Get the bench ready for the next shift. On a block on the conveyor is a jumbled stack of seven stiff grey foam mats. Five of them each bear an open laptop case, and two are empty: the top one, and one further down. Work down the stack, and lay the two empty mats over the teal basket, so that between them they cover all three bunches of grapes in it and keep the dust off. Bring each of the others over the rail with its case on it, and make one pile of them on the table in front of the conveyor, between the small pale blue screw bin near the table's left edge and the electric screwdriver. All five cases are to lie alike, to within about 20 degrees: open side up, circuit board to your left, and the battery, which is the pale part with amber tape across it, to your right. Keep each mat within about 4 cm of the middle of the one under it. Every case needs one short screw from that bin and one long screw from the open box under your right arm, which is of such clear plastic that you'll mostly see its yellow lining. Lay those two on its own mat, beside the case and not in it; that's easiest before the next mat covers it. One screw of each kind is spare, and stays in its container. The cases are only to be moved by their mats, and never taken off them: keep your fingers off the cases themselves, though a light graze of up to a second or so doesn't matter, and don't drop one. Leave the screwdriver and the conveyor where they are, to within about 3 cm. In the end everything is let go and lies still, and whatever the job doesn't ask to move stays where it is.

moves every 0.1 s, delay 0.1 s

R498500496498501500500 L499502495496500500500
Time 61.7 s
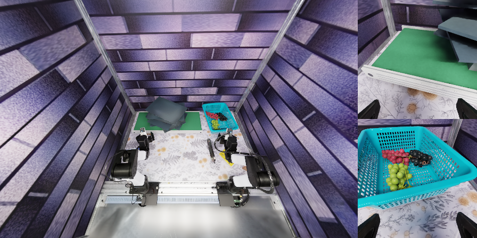C551 R601704371519533592598495481096 L427705374476537590597500526095

R497500492495502500500 L499504491491501499500
R490490485496503494500 L497503483485501498500
R485480480497505489500 L494501477482501497500
R477476479499505484488 L491501474480501497480
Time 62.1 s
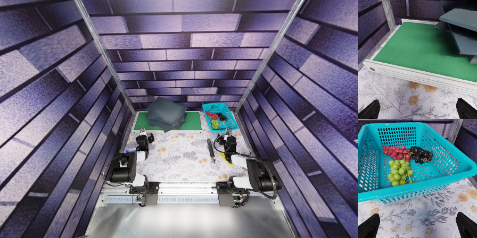C551 R596701368519535592598492482096 L426705370477545586597501526095

R477480478498506481488 L490505471478502497480
R481485480497506480494 L492510471477502497489
R481485484498506480485 L492511470477503497478
R478480488501505481485 L493509470479503497478
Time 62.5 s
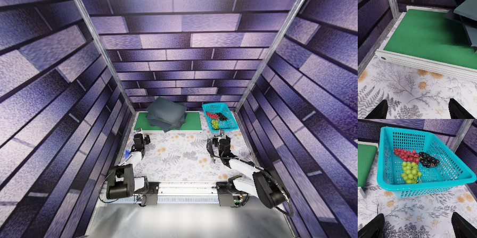C551 R586697362522533592596477485081 L423703364478558579597502526071

R473476490502504482492 L492506469480502497488
R482479494502505486500 L495503476484502497500
R482482495502505486487 L495502477485502497480
R478485496501504485487 L493501477484503497480
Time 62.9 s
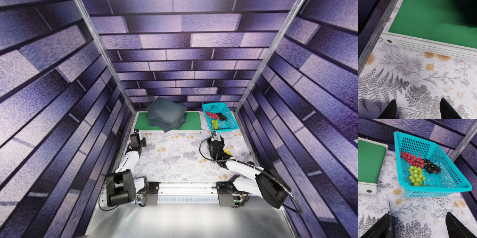C551 R575691359525528593591462487064 L420705357480572567597504525045

R469484495501502483493 L490500474484502498489
R474484496501501486500 L493498479487502498500
R476484497501502486487 L494499477487503498483
R474485498501502485487 L493500476485503498483
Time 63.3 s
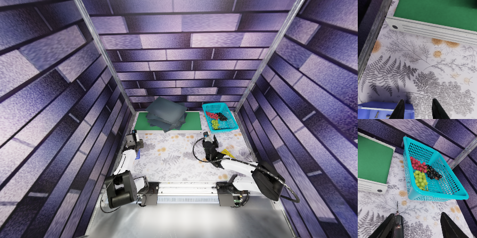C551 R564689358525524594586449490052 L417705351482580557597505524027

R464485499501500483493 L490498474484502498491
R472487499501501486500 L493498479487502498500
R473486500501501485488 L494502477486502497500
R471485500501502484488 L493505475484502497500
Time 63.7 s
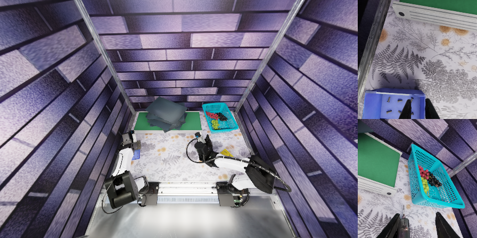C551 R552686358524522595579439494042 L413704346482585549597507524019

R463485501501500483494 L491505473482502496500
R471488500500500485500 L493503478485502497500
R473489502500501485495 L494503477485502497500
R471488503501501484495 L494504474484502497500
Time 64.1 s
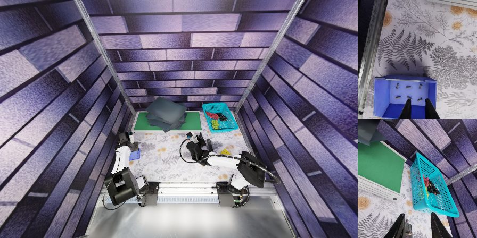C551 R541684358523519595570429497032 L410705341484592537597508523019

R462487504501500482500 L490504472482501497500
R470489502501500485500 L492503476485501497500
R470488504501500485500 L492505476485501497500
R469487506501500484500 L490507475485502498500
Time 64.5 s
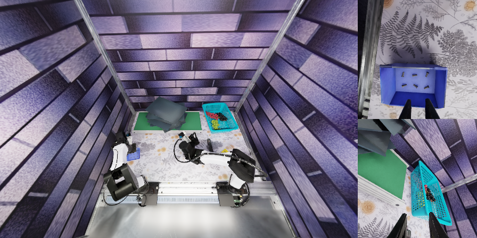C551 R529682360522516596559419499029 L407706335486596525597508522019

R461486507501500483500 L487508473483501498500
R468488505501500486500 L490506477486501499500
R468488505501500486500 L493503483489501499500
R467488507501500485500 L495502487493500499500
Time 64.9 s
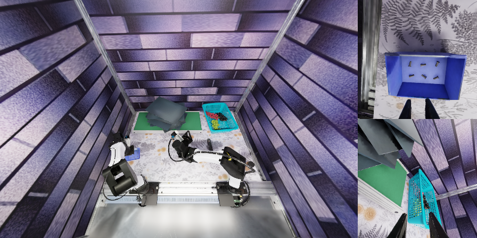C551 R517680362521513597547412502029 L403709330488598513597509521019

R460487510502499484500 L494502490494499498500
R469489507502500487500 L495501491495498498500
R469490507502500486500 L497500493495499499500
R467489509501500486500 L499499494496500499500
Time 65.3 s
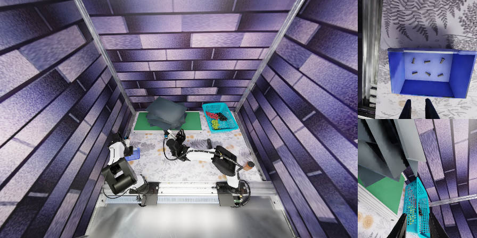C551 R505678366520510597531405503029 L401710329488599510597509522019

R459488513502499486500 L500499494496500499500
R466491509501499488500 L500499494496500499500
R467493510501499487500 L500499494496500499500
R465493512501499486500 L500499495
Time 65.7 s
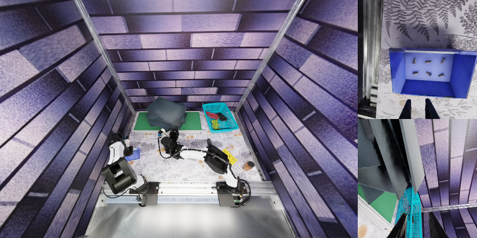C551 R494676370519507598519402503029 L401710329488599509597509522019

R461492515501499486500 L500499495
R466495513501499487500 L500500496
R473497512500499489500
R478497512500499492500
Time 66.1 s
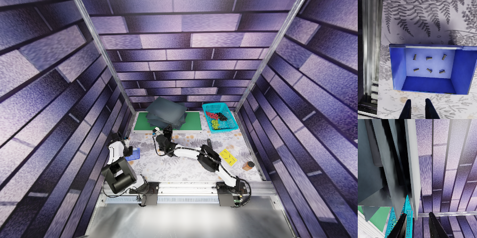C551 R483675374518504598508400502029 L401710327489599507597509522019

R480498512500499494500
R483500512500499495500
R486503510499499495500
R488505508499499495500
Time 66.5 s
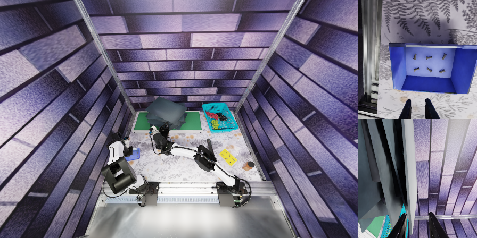C551 R477673377518502598504400501029 L401710327489599507597509521019

R490505508499499495500
R491505509499499496500
R491505509499499496500
R492505510499499496500
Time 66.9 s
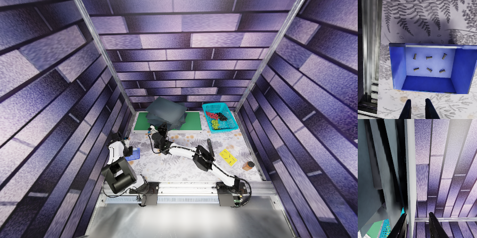C551 R474673379517502599502400501029 L401710327489599507597509521019

R495505509499500497500
R498505507
R499505505
R500505505
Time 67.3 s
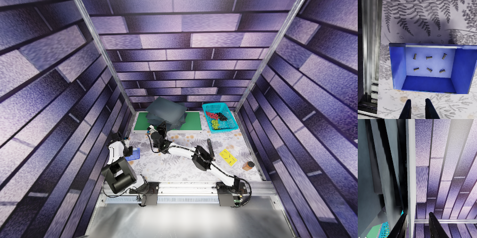C551 R473673380516502599500400502029 L401710327489599507597509521019

R499504505
R500504505
R500504504
R500504503
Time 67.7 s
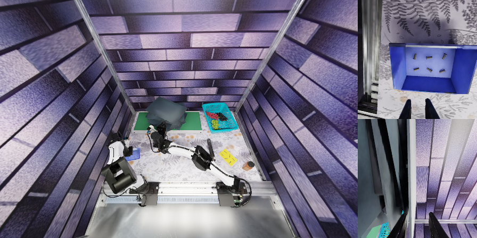C551 R473674380517502599500400502029 L401710327489599507597509521019

R500502501
hold
hold
hold
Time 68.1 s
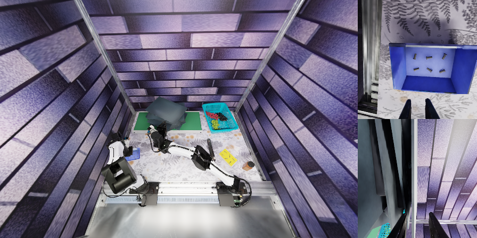C551 R473675381517502599499400502029 L401710327489599507597509521019

R500499499501500500507
R500498499501500500507
hold
hold
hold
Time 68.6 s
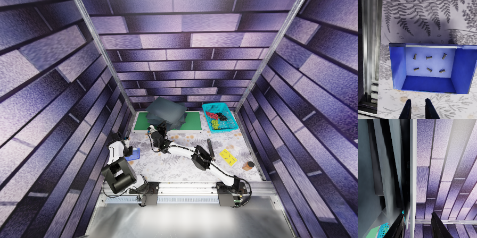C551 R473674381517502599498400502035 L401710327489599507597509521019

hold
R502502505499499500500
R504503511
R508503518
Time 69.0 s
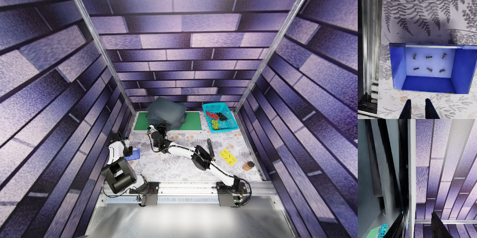C551 R473674381516501599499400502035 L401710327489599507597509521019

R512502524
R514502525
R513502523
R509502515
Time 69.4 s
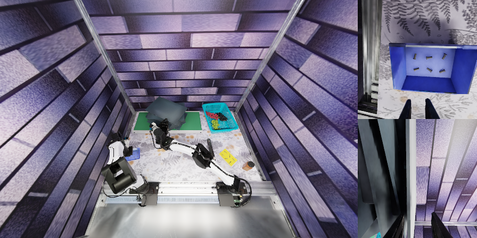C551 R476674388517502599499400502035 L401710327489599507597509521019

R505502509499500500500
R502502503499500500490
R500499501500500501490
R500499501500500501494
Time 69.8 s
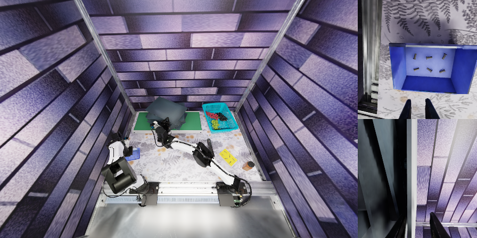C551 R478675391517502598498400502029 L401710327489599507597509521019

hold
hold
hold
R500499501500500501475
R500499501500500501475
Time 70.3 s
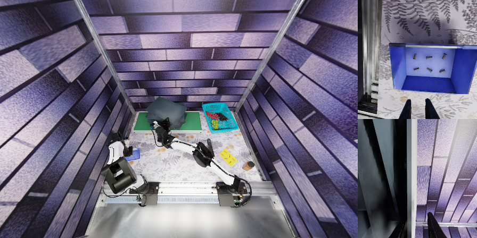C551 R478675391517502598498400502018 L401710327489599507597509521019

R500499501500500501491
hold
hold
hold
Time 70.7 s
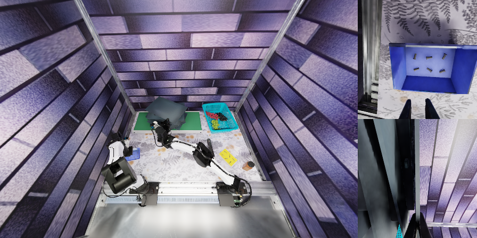C551 R478675391517502599499400503004 L401710327489599507597509521019

R500496501
R500493501499500499497
R500485500
R501479500
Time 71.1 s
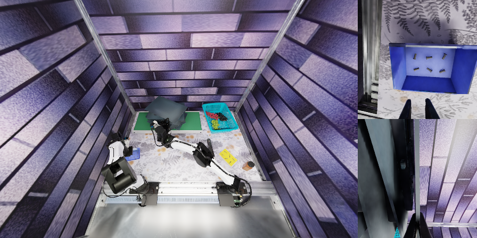C551 R478673391517502599499400503004 L401710327489599507597509521019

R501475500500500500497
R502473499
R502479499
R502486499
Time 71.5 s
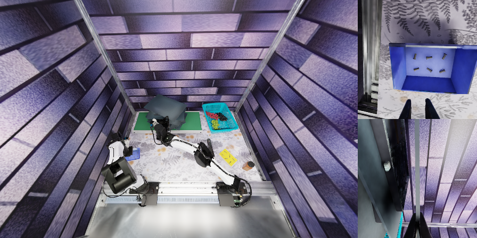C551 R478667392517502599499400503004 L401710327489599507597509521019

R502491499
R502492499
R502492499
R502491499
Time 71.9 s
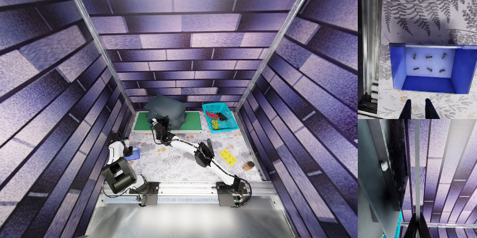C551 R478667392517503599498400503004 L401710327489599507597509521019

R502491499
R502491499
R502491499
R502491499
R502491499
R502492499
R502492499
R502492499
R502493499
R501496500
